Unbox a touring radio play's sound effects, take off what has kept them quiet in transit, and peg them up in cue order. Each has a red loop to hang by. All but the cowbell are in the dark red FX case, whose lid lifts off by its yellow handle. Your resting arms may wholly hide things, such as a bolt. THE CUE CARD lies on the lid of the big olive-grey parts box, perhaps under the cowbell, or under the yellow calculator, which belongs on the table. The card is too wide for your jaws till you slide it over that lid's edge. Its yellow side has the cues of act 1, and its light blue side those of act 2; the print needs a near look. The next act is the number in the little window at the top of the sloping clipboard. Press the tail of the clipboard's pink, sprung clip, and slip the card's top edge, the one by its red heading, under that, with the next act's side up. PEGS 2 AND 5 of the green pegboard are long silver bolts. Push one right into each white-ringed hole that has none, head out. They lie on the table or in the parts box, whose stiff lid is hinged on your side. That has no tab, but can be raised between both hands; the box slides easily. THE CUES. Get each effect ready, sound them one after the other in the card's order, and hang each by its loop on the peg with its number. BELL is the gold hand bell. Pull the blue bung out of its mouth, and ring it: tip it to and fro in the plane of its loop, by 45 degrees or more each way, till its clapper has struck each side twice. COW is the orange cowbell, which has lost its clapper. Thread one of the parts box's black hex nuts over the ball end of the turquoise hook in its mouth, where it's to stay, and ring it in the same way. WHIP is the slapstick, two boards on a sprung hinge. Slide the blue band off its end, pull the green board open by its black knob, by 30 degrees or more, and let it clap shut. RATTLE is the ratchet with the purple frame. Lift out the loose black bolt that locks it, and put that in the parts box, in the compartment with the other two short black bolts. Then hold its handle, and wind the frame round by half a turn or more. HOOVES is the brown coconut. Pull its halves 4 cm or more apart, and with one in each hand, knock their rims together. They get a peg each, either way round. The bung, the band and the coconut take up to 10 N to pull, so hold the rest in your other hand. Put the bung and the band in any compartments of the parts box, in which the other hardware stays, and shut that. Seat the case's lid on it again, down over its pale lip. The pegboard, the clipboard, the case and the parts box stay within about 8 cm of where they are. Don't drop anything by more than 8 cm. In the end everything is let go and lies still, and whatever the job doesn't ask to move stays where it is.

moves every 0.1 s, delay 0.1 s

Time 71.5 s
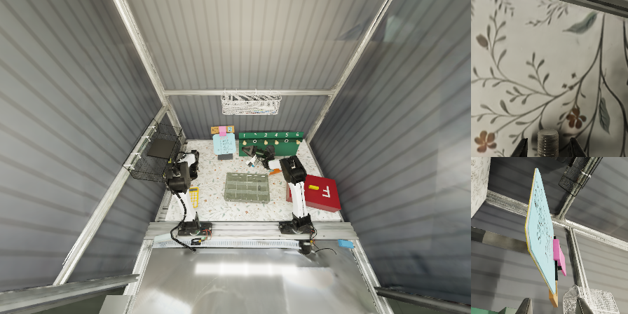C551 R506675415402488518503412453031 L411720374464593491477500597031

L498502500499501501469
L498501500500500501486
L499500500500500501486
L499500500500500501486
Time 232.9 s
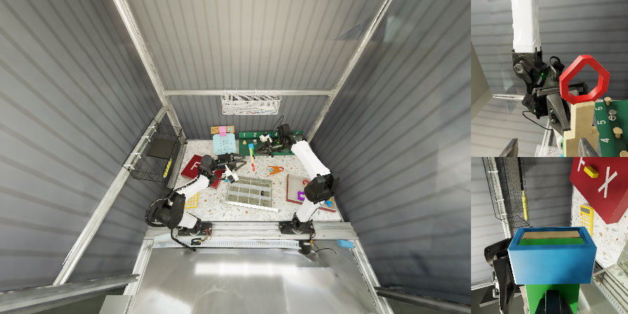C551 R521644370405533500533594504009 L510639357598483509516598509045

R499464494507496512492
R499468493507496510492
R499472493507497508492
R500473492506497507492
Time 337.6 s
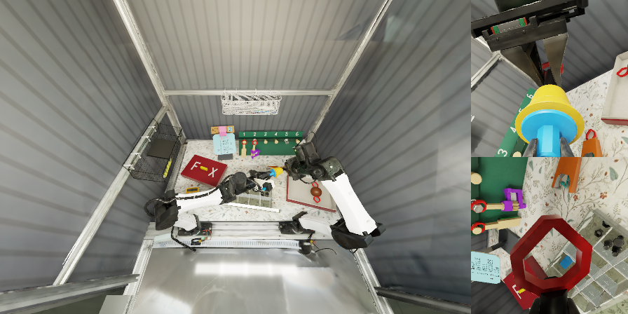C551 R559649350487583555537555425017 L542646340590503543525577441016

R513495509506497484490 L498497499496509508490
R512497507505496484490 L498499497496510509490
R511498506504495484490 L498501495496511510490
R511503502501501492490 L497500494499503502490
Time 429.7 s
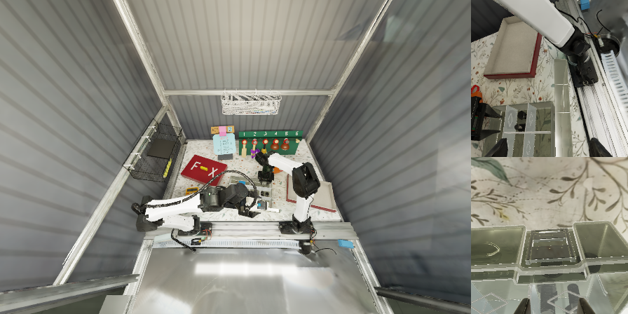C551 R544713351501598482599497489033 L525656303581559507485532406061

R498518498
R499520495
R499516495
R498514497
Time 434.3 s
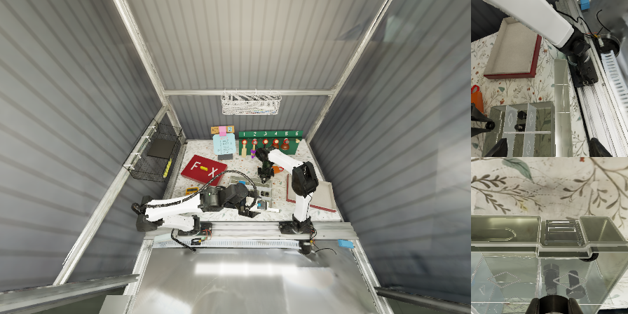C551 R544705354499598480600501499020 L525656303581559507485532406061

R516480517508472504490
R516482519508470504490
R516485520508470503490
R515487520508469503490
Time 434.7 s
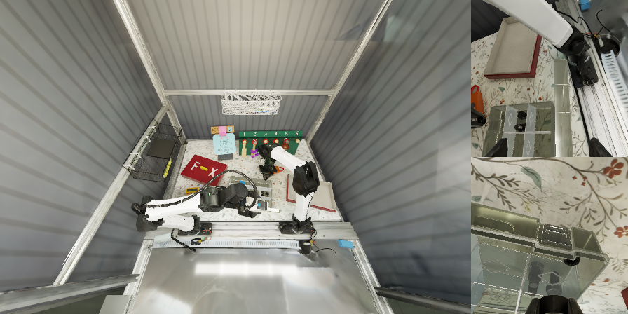C551 R548701358497599484598506521020 L525656303581559507485532406061

R515490519507469503490
R515492519507469503490
R515492520508469503490
R515493521508469503490
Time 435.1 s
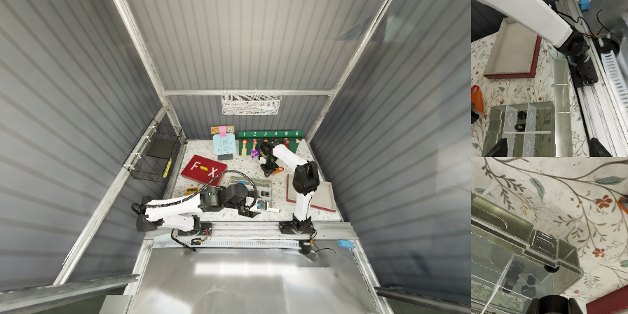C551 R552701363496599487588509547020 L525656303581559507485532406061

R515493522509469503490
R514494524509469503490
R513496525509469504490
R512497526510469504490
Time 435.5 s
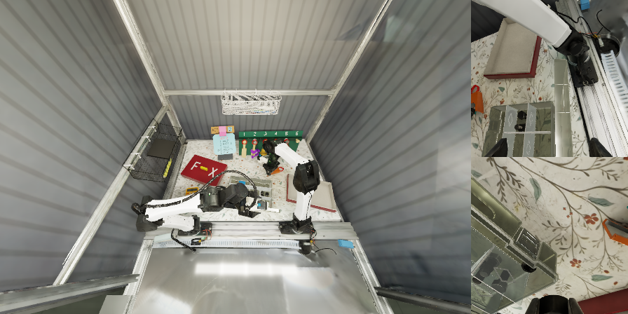C551 R556701368495599488571512569020 L525656303581559507485532406061

R513498526510469504490
R512498526510469504490
R512499527510469504490
R512500527511470504490
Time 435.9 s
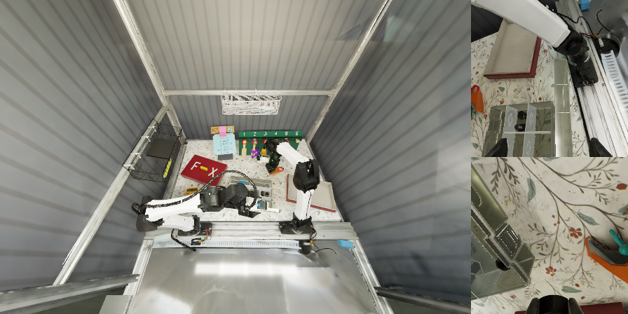C551 R560703373493599490549512586020 L525656303581559507485532406061

R512501527511470504490
R512501527511470504490
R511503526510469504490
R510503526510470505490
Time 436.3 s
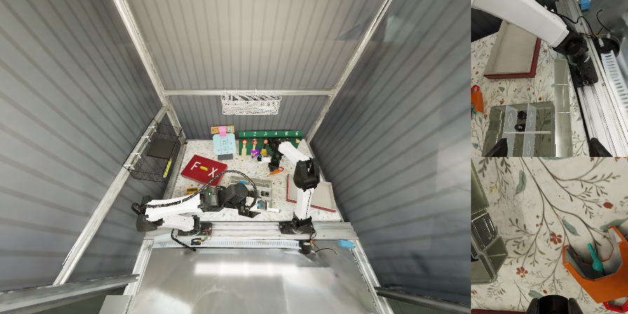C551 R564706380490599492523510597020 L525656303581559507485532406061

R507499522509477504490
R505497520509480504490
R504496519508482504490
R504496518508483504490
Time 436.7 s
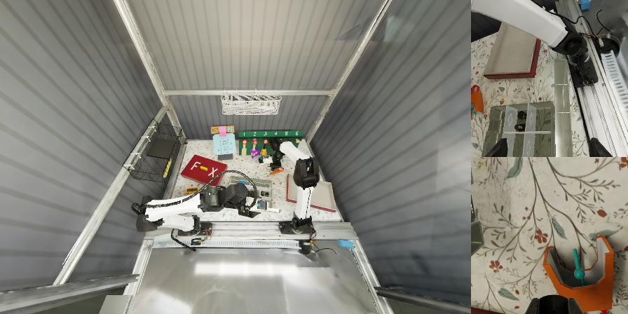C551 R567709385488599493499507600020 L525656303581559507485532406061

R505497517507485503490
R505497516507486503490
R504496516507487503490
R504496517507487503490
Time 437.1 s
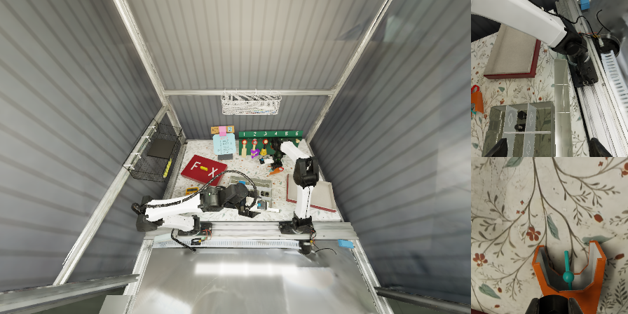C551 R568711387486599493487505599020 L525656303581559507485532406061

R503494515507491502490
R502493512506494502490
R502492510506496501490
R502492509505498501490
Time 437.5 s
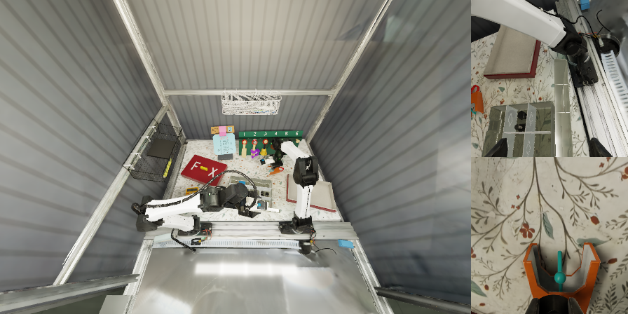C551 R568712389485599493479504598020 L525656303581559507485532406061

R502492509505499501490
R502492508505499501490
R502492508505500501490
R501493506504500500490
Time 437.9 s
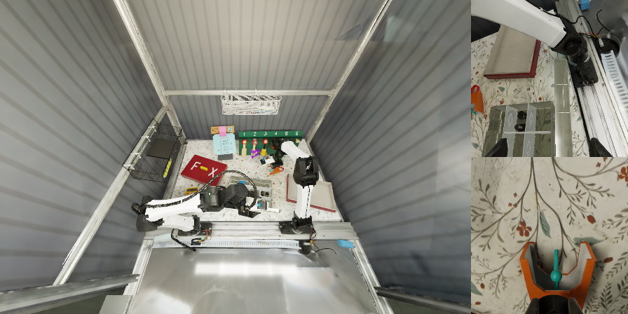C551 R569711391484599495478502597020 L525656303581559507485532406061

R500493504503500500490
R500494502
R500495500
R500495500
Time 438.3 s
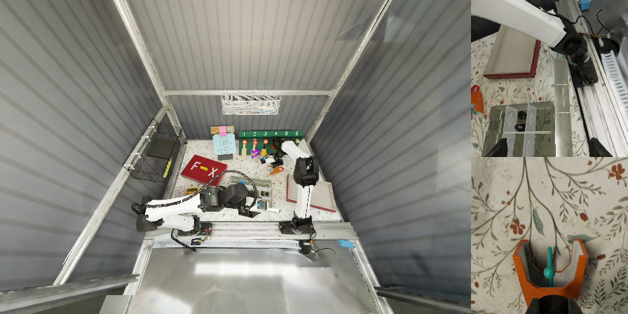C551 R569711392484599497478500597020 L525656303581559507485532406061

R500496499
R500496499
R500497499
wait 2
R500502499
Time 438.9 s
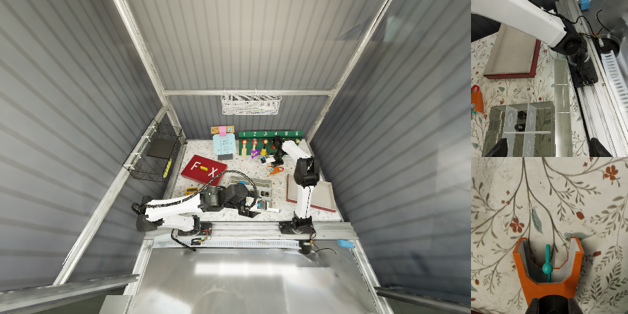C551 R569709392484599498478498597020 L525656303581559507485532406061

R500502499
R501502499
R501502499
R501502499
R500502499
R501502499
R501502499
R502503498
R503505496500500499490
R501508496
R500509497
R498506501502500501490
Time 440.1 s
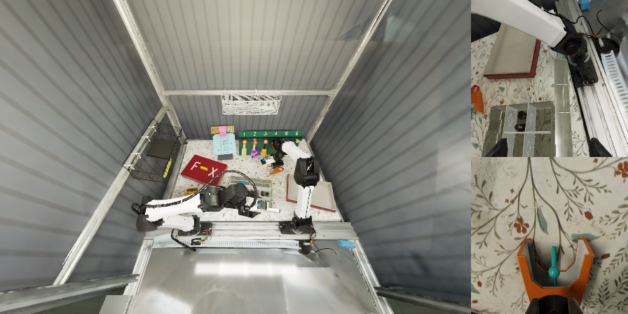C551 R569712390485599496478500597020 L525656303581559507485532406062

R497506502502501502490
R497506501501501503490
R496504501501500503490
R496503501501500503490
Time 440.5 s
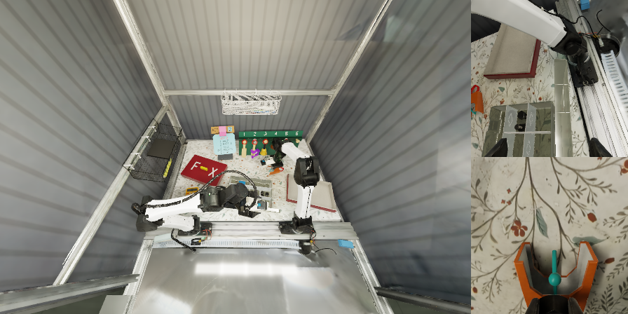C551 R570714391485599497478500597020 L525656303581559507485532406062

R495502500501500503490
R495502499
R496501499
R496499499
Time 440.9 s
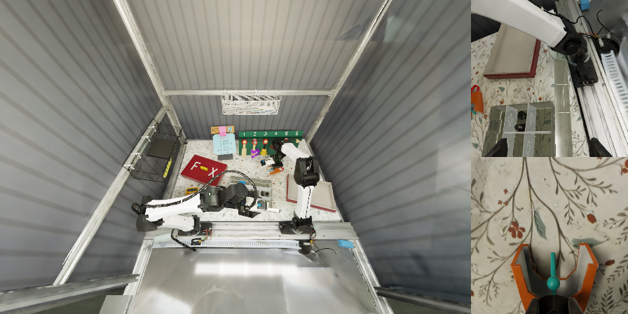C551 R569715391485599497478499597020 L525656303581559507485532406062

R496499499
R496499499
R496499499
R497498500
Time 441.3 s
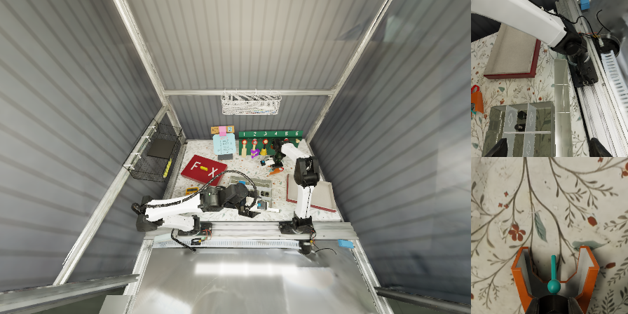C551 R569715390483599497478499597020 L525656303581559507485532406062

R499498500
hold
hold
hold
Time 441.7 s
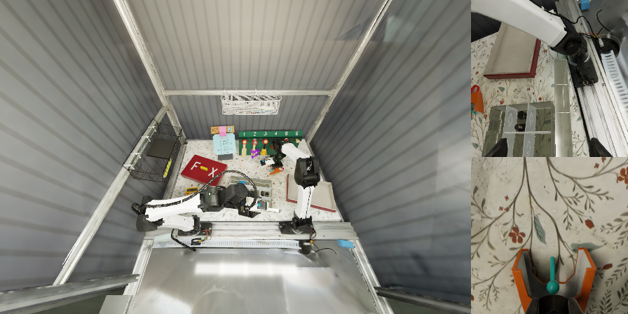C551 R568715391482598498478498597020 L525656303581559507485532406062

hold
R499502500
R498504500499500501490
R498505500
R498506500
R498507500499500501490
R498508500
R498508500499500502490
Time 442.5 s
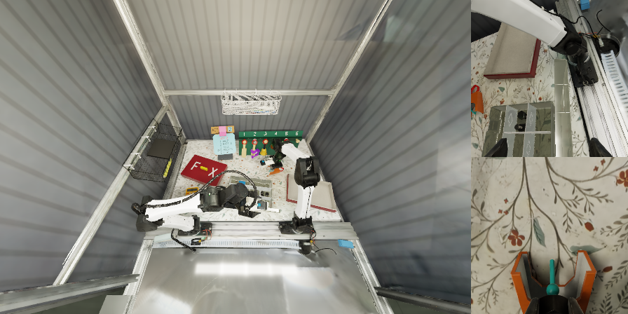C551 R568715391481598498478498597020 L525656303581559507485532406062

R498509500
R498510500
R498510500
R498511500499500501490
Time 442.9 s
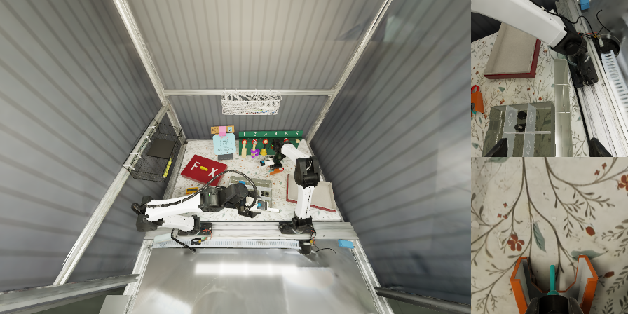C551 R567716390480598498478497597020 L525656303581559507485532406062

R498512500498500502490
R497512500
R495512500498500503490
R495513499498500503490
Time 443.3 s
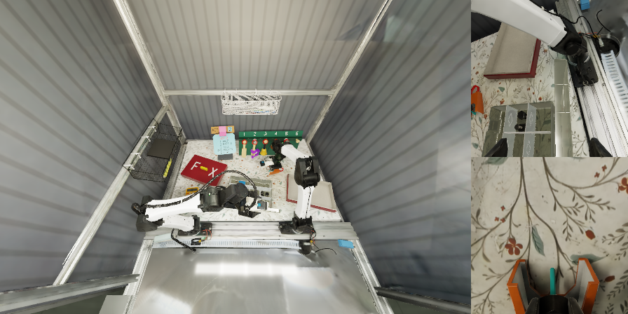C551 R566717391478598499478496597020 L525656303581559507485532406062

R496514498498500502490
R497512499
R498510500
R499508501
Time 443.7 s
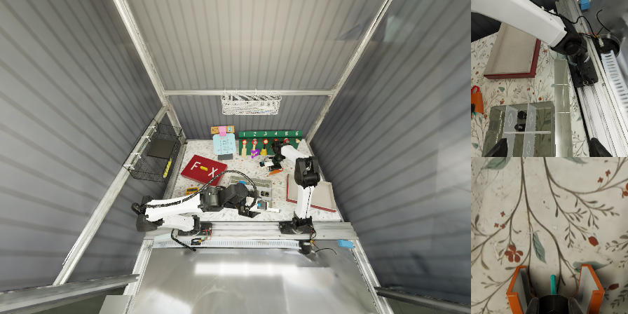C551 R566719390477597499478496597020 L525656303581559507485532406062

R499508500
R499508500
R500508499
R500508499
R500507499
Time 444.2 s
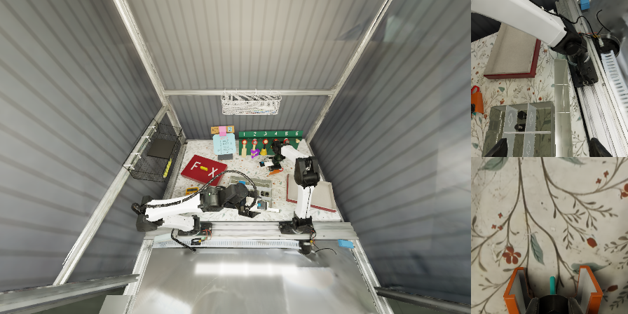C551 R565720390476597498478496597020 L525656303581559507485532406062

R500504500
hold
hold
hold
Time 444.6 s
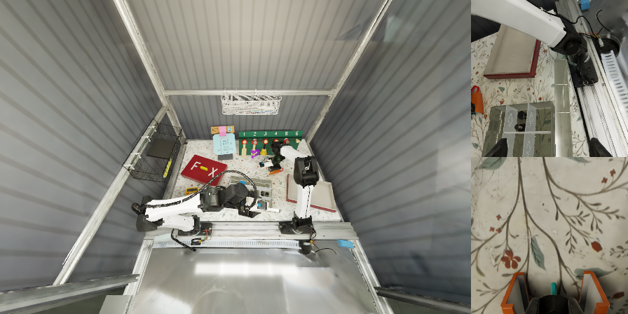C551 R565721390476597497478498598020 L525656303581559507485532406062

hold
R500499500500500500514 L500506497504500499500
R500499500500500500507 L500512493507499499500
R500499500500500500505 L500517494508499499500
L500518500508498498500
R501496500 L502516508506497497500
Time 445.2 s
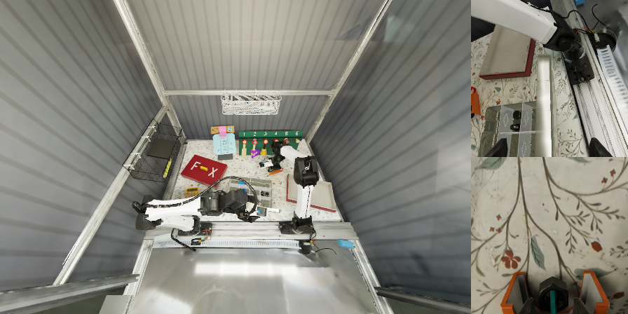C551 R565721390476597497478498598027 L525661299580559507482536408062

R501492500 L502515511505497497500
R502487500 L504514511503498497500
R503482501 L503515512502498497500
R504478501 L503509510502499497500
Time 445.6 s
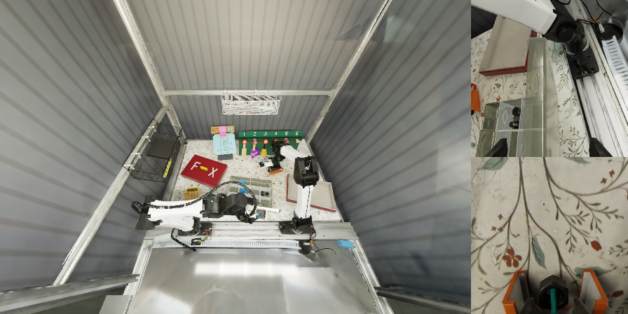C551 R565720390476597497478498598027 L525668301580559511483539409062

R505476500 L503503505501500497500
R510470497 L502501503
R514464494500500498500 L501502502
R512468494 L500503502
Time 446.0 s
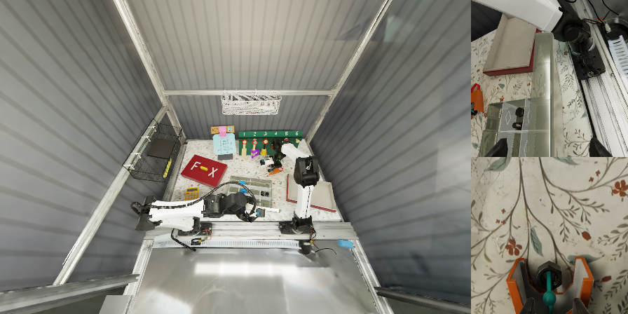C551 R566716391476597496479499598027 L526669302581557512485540410062

R516469491502499496500 L500503501500500500460
R520472489503498495500 L499503501500500500460
R523474488503498494500 L499503502500500501460
R523477488503498493500 L498505500500500502477
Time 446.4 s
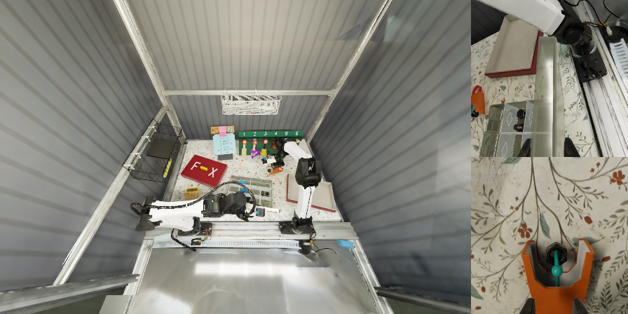C551 R570710390478597496479499598027 L526668303582556512486540410021

R518484489501498494500 L499506499500500502482
R515487489500498494500 L499506499500500502482
R515489489500499495500 L499506499500500502482
R516487490501499495500 L499506499
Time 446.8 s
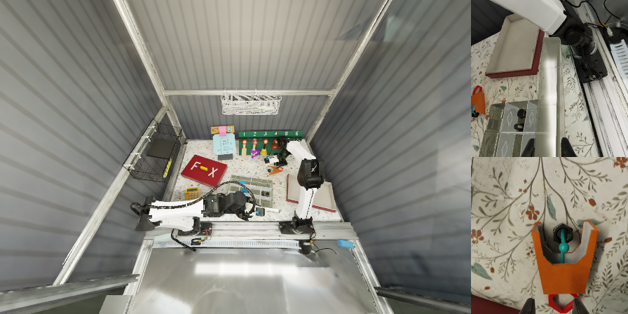C551 R573706388481598497479499598027 L526668303582555512486540410019

R516486490502499495500 L499505499
R515485490502499495500 L498506500
R515486490502498495500 L498505500
R513488491501498495500 L498505501
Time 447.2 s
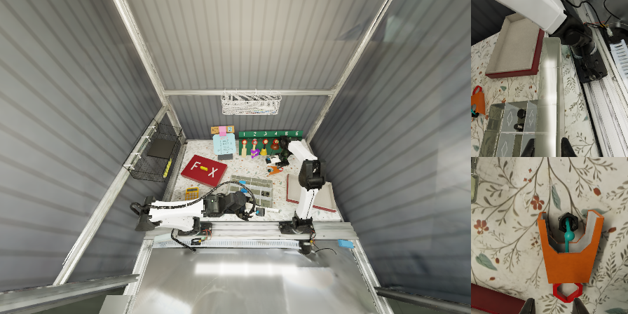C551 R576704387483599498479498598027 L526668302582555512486540410018

R511491492498521495540 L499505500
R509492492496544496540 L499504501
R508492493495563496533 L499504501
R507492494494572497513 L499504501
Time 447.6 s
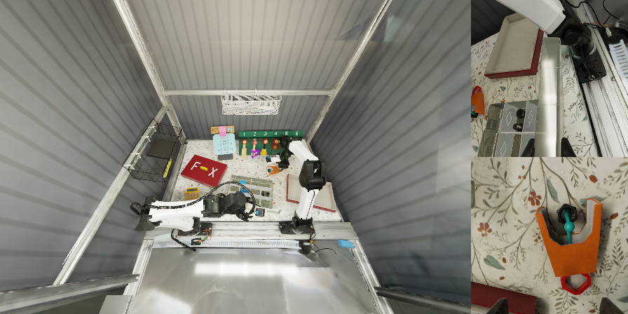C551 R577704385485599499508502600071 L526668302582555512486540410018

R507492494494577497507 L499504500
R507491494494580497500 L499504500
R507491495494581497500 L499504500
R507491495494582497500 L499504500
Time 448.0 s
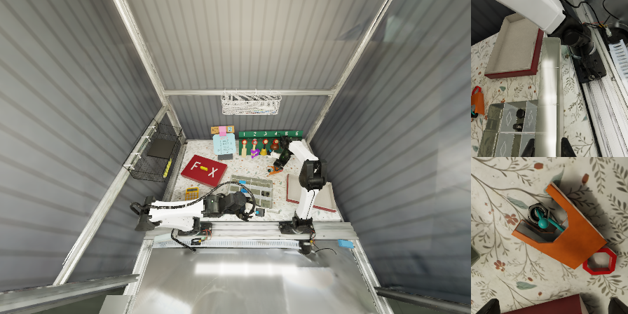C551 R576704383487599501566508575078 L526668302582555512486540410018

R506491495494582497500 L499504500
R506491496494583497500 L499504500
R506491496494583497500 L499504500
R506491497495583496500 L499504500
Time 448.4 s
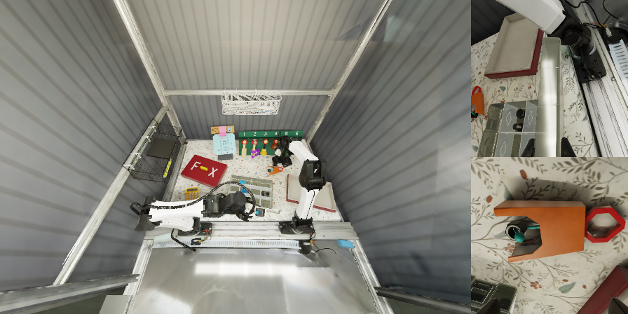C551 R573704382491600501599509507078 L526668302582555512486540410018

R506491497495582496500 L499504500
R506491497495582496500 L499504500
R506491497495582497500 L499504500
R506491498495582497500 L499504500
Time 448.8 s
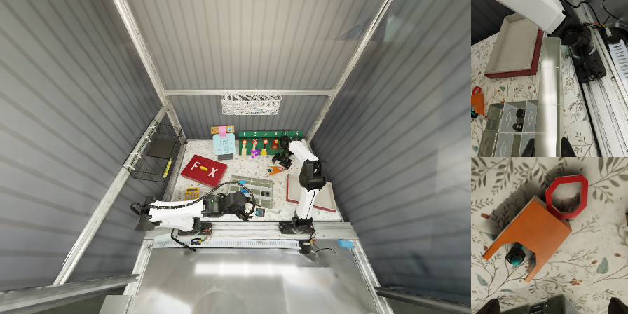C551 R571703383495600499575503434078 L526668302582555512486540410018

R506491498497560497500 L499504500
R506491498499538497500 L499504500
R506490498501520497500 L499504500
R506490498502510498500 L499504500
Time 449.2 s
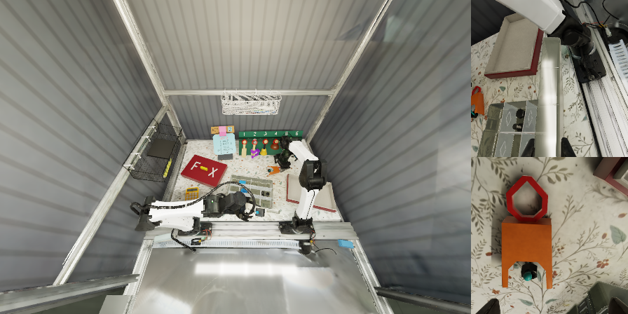C551 R570704385496600496529497404078 L526668302582555512486540410018

R505490498502505498500 L499504500
R505490498503503498500 L499504500
R505492498502502498500 L499504500
R505494498 L499504500
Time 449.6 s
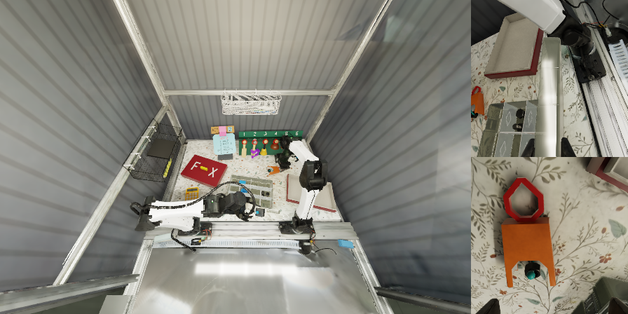C551 R570701385495600497522499403078 L526668302582555512486540410018

R504499499 L499504500
R503502499 L499504500
R501502500 L499504500
R501502500 L499504500
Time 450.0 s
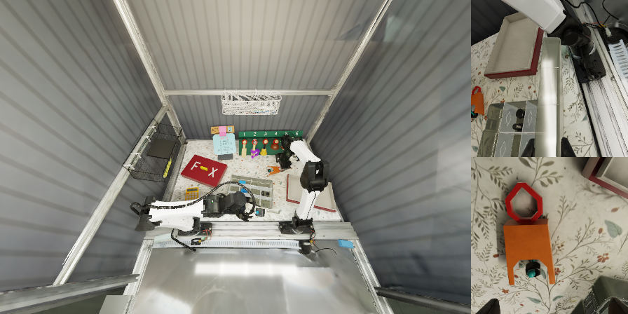C551 R571701385497600498522499402078 L526668302582555512486540410018

L499504500
L499504500
L499504500
R499510506 L500501511494500503490
R498519512 L502498521487500503490
R497527519500499499500 L503495533480500504490
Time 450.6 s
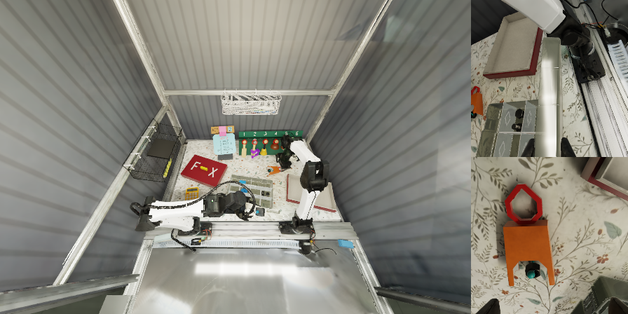C551 R571701385497600498522499402078 L526668303582556510485537409018

R496533524 L503493537476500504490
R496534524 L502492536474501504484
R495530524 L502493532470502504485
R495526520504499500500 L502497527468503504485
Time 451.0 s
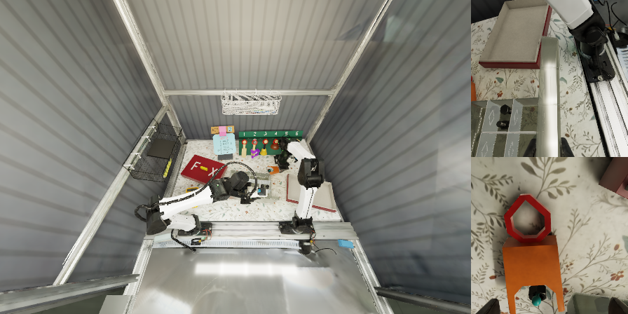C551 R571710388498600495522495402078 L528666319580560501487519403016

R495526515503499500500 L502501527467503503490
R495527510 L502507526467502503490
R495528507 L502511527466502504490
R495527506 L502517527465502504490
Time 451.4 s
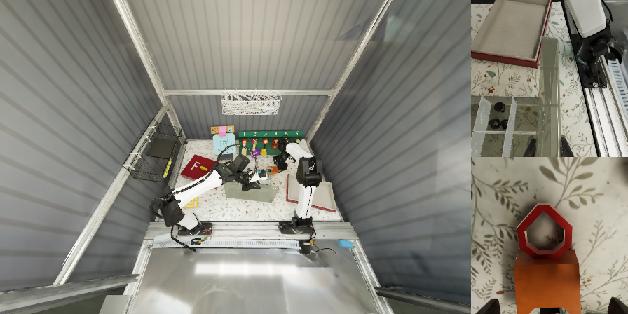C551 R571716391498600497522497402078 L530665331578560485487492401016

R495526506 L502522526464503504490
R495520506 L502527523464503504490
R495515505 L502532520464504504490
R495511505 L502538517463504504490
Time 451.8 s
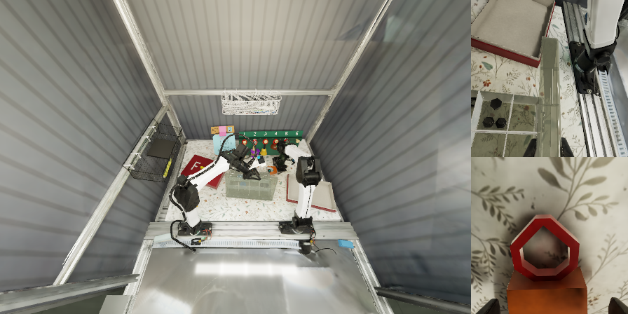C551 R571721391498600497522498402078 L531666345578556471490466407016

R495510503 L503541513464505504490
R495510502 L502538504470505503490
R500500500500500500500 L500500500500500500490
R500500500 L500500500500500500490
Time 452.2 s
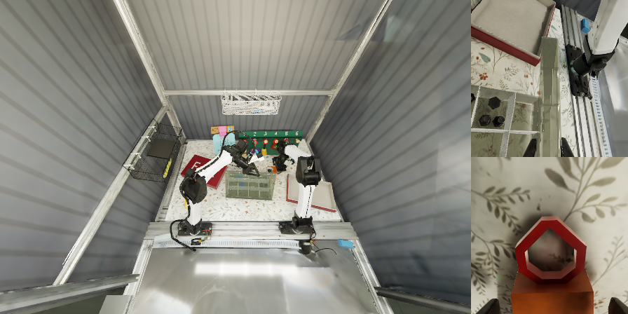C551 R571721392498600498522498402078 L531670353578550461493445417016

L497490489509500499490
L501488490508501499490
L502489493508501499490
L503489495508501499490
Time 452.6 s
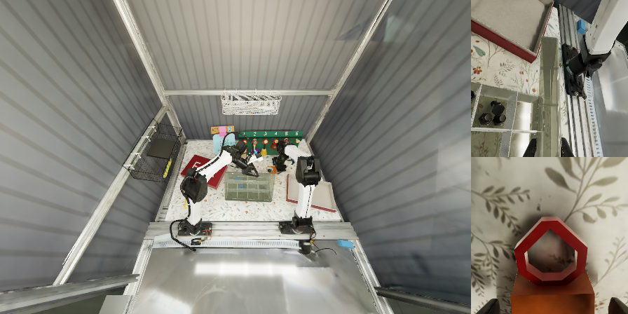C551 R571721392498600498522498402078 L529670350577550462494446416016

L503489497508501499490
L503489498507501499490
L503489498508501499490
L503489498507501499490
L502489498507500499490
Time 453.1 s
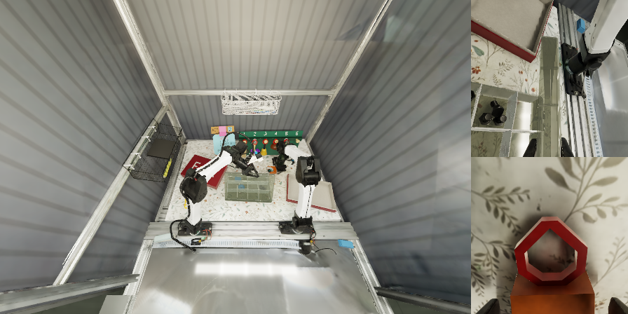C551 R571721392498600498522498402078 L530670349577551462494447416016

L502490500506500499490
L501491503505500498490
L500492505504499498490
R500500500 L500492505503499498490
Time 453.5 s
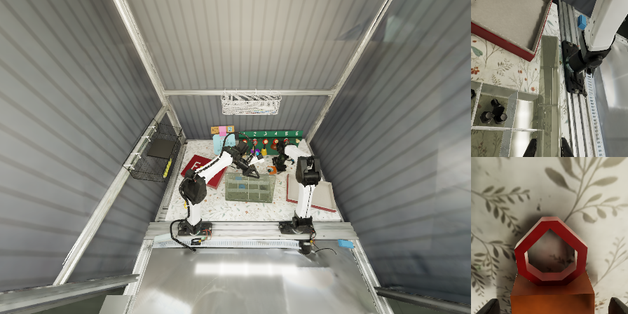C551 R571721392498600498522498402078 L530669348576553462493449414016

L500492505503499498490
L501492505503499497490
L501492504503500497490
L502493503503500497490
